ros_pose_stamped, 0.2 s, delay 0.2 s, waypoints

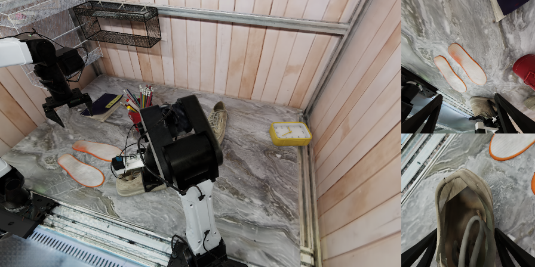R 186 -35 34, -28 34 -90, 80 60 -2, 93. L 274 251 153, -7 -7 -100, 80 -60 -1, 92. Camera -103 -319 636, 65 20 -73, 29 -96 0
right_pose: {position: {x: 0.1861, y: -0.0354, z: 0.0340}, orientation: {x: -0.435, y: -0.872, z: -0.091, w: 0.203}}
right_gripper: {position: 0.0927}
left_pose: {position: {x: 0.2735, y: 0.2508, z: 0.1533}, orientation: {x: 0.892, y: 0.449, z: -0.045, w: 0.017}}
left_gripper: {position: 0.0921}

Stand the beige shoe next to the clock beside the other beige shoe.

right_pose: {position: {x: 0.1833, y: -0.0374, z: 0.0346}, orientation: {x: -0.436, y: -0.871, z: -0.087, w: 0.206}}
right_gripper: {position: 0.0514}
left_pose: {position: {x: 0.2735, y: 0.2498, z: 0.1533}, orientation: {x: 0.892, y: 0.449, z: -0.045, w: 0.017}}
left_gripper: {position: 0.0929}
